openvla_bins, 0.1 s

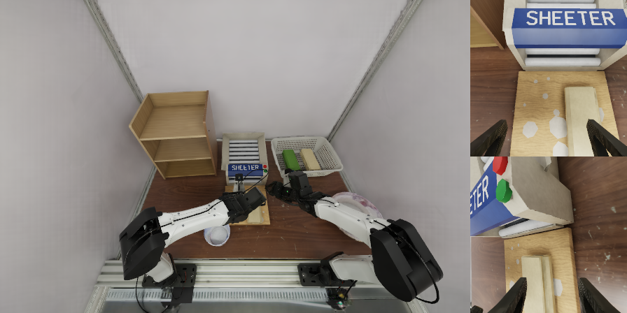R 179 165 778, -46 5 89, 80 46 39, 52. L 17 179 726, 0 -7 100, 100 0 0, 90. Camera 795, -1 -64 -77

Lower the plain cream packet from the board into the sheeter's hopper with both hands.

127 128 128 128 128 127 146 136 135 127 123 129 128 255
